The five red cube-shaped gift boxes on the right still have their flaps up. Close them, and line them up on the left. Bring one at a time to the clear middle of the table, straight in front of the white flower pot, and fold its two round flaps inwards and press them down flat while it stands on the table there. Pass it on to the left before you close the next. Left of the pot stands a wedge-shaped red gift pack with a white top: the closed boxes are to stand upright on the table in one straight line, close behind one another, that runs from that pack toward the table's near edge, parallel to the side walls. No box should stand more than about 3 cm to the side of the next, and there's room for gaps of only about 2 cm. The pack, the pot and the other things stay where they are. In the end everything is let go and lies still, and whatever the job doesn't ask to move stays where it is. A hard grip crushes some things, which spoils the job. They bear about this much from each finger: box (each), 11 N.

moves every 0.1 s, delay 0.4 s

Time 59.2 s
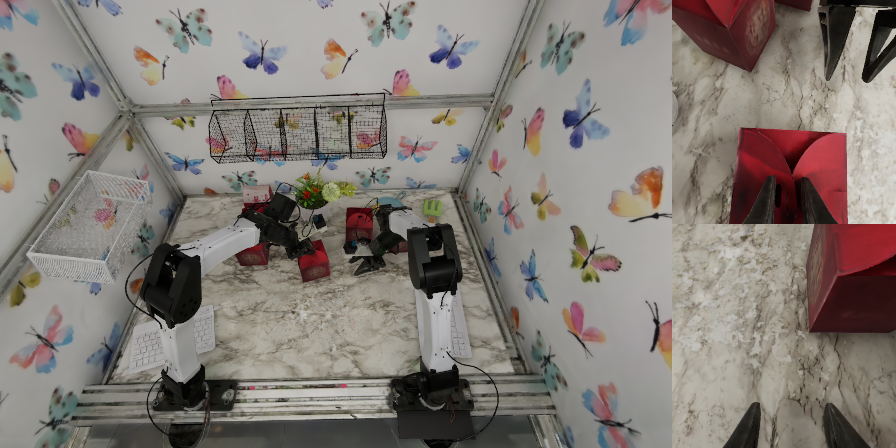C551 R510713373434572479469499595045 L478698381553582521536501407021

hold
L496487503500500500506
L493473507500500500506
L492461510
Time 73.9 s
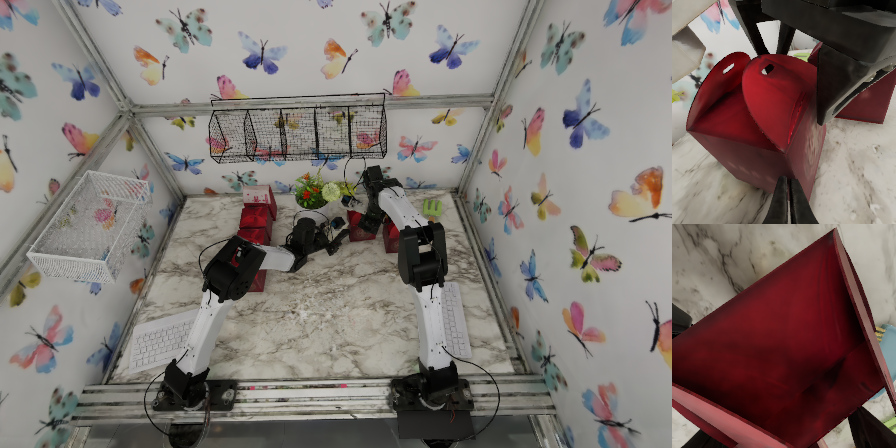C551 R527705416493594533539472588081 L508711408581526552547524415005

R492519498495479501500 L504489497502497499500
R491519499495478502500 L505488497502497499500
R491520498495478502500 L505488497502498498500
R491520498494479502500 L505486498503498498500
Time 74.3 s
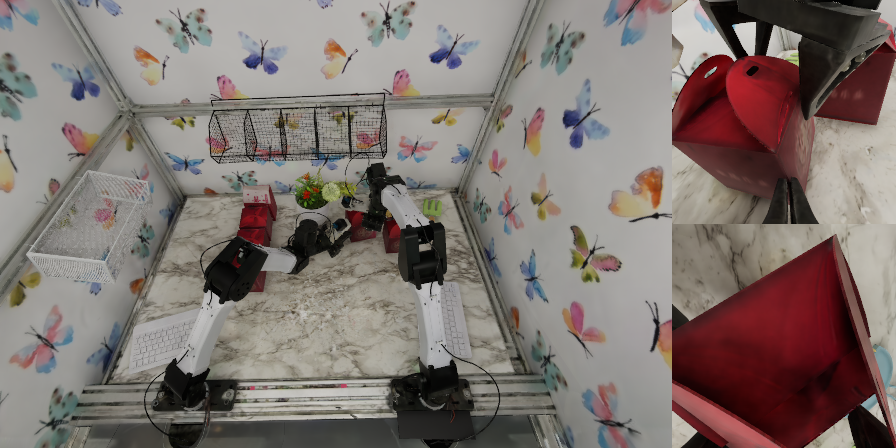C551 R528705418488594531522472593081 L509711406581526552547524415005

R492521497494479502500 L504486499503498498500
R491521496494480502500 L503487500503497499500
R492521494493482502500 L503488500502498499500
R492522492493487502500 L502488501502498499500
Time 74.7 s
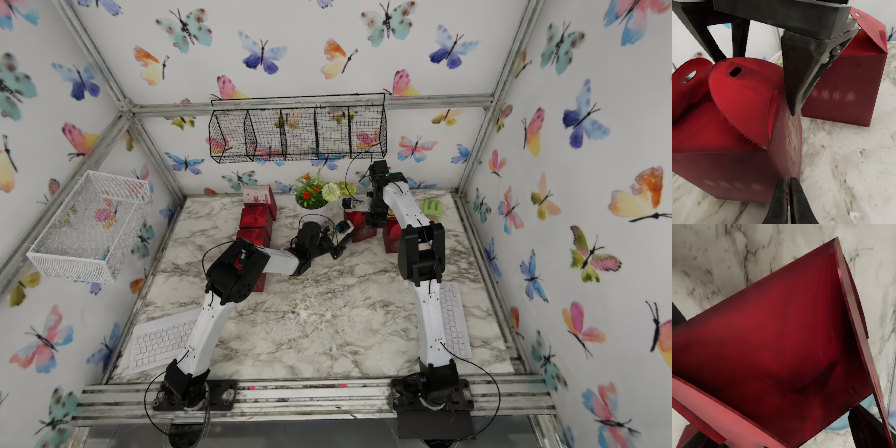C551 R527705420484594529507471596081 L511711405581526552547524415005

R492522491493491502500 L500487502502498498500
R493522490493494502500 L499488503502498499500
R493521492493495503500 L500487503502498499500
R492521493494496503500 L500487503503498499500
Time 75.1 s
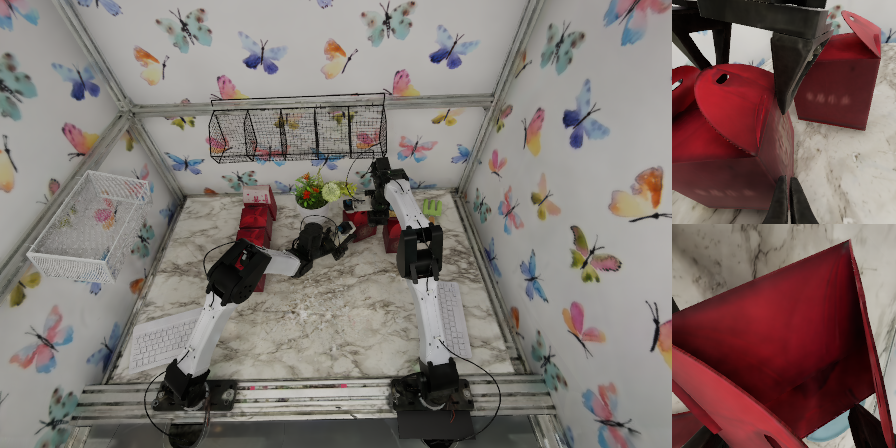C551 R527705422480594527492471595081 L513711404581526552547524415005

R492521494494497503500 L500488502502498499500
R494518494495498502500 L500488502502498499500
R496514495496498502500 L500488501
R497507497497499501500 L500488501
